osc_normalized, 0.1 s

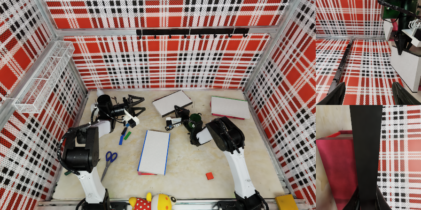R 528 -52 78, 88 48 -3, 3 1 100, 16. L 433 138 232, 29 -96 -1, -2 0 -100, 70. Camera -112 57 890, 63 0 -77, -1 -100 -1

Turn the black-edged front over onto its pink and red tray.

[0.000, 0.000, 0.000, 0.000, 0.000, 0.000, 1.00, 0.000, 0.000, 0.000, 0.000, 0.000, 0.000, -0.55]
